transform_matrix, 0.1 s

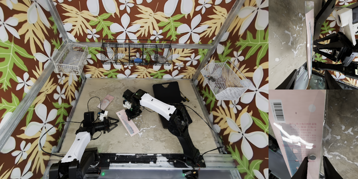R 244 76 114, -20 24 -95, 54 -78 -31, 29. L 202 172 133, 33 -89 -32, 20 -27 94, 51. Camera -103 56 882, 63 0 -78, 1 -100 1
right matrix: 0.820 0.538 -0.196 0.244 0.572 -0.783 0.242 0.076 -0.023 -0.311 -0.950 0.114; gripper: 0.029
left matrix: 0.924 0.199 0.327 0.202 0.373 -0.270 -0.888 0.172 -0.089 0.942 -0.324 0.133; gripper: 0.051

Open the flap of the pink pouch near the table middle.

right matrix: 0.820 0.538 -0.196 0.244 0.572 -0.783 0.243 0.076 -0.023 -0.311 -0.950 0.115; gripper: 0.000
left matrix: 0.922 0.196 0.333 0.204 0.377 -0.270 -0.886 0.170 -0.084 0.943 -0.323 0.132; gripper: 0.050
